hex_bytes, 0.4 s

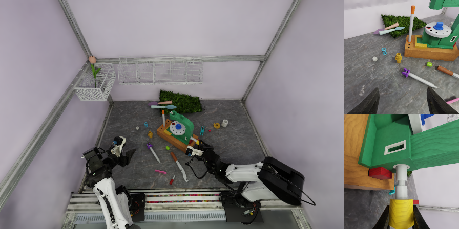R 168 779 403, -20 30 93, 25 -91 34, 28. L -233 689 330, 43 43 79, 88 -1 -48, 64. Camera 888, 0 78 63, 100 0 0

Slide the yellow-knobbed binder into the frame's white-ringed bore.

8228018207A77FA79DFFF8008008008008008004AE
